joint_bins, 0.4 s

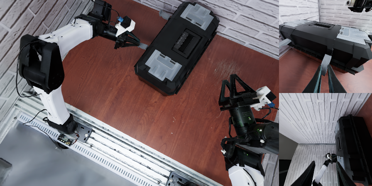R joints 4 75 41 34 -34 90, 402 -191 284, 81 59 -2, -2 -1 -100, 49. L joints 4 120 88 -29 68 58, 468 181 150, 24 -91 -32, -96 -27 4, 14. Camera 143 3 754, 20 10 -97, 44 -90 -1

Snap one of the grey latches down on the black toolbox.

128 128 128 128 128 128 142 122 132 114 156 125 118 41
